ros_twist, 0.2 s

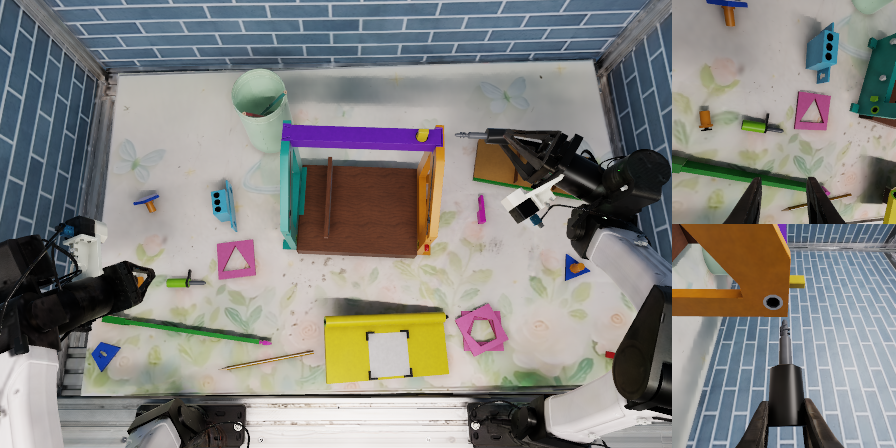R 467 -257 223, 55 84 0, -2 1 100, 23. L 251 354 179, 39 -23 -89, 21 -92 33, 33. Camera 154 18 868, 26 2 -97, -1 -100 -2

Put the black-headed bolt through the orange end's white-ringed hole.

right_twist: {linear: {x: -0.003, y: 0.012, z: -0.002}, angular: {x: 0.01, y: 0.02, z: 0.03}}
right_gripper: {position: 0.000}
left_twist: {linear: {x: -0.046, y: 0.127, z: -0.074}, angular: {x: -0.05, y: 0.48, z: 1.14}}
left_gripper: {position: 0.032}
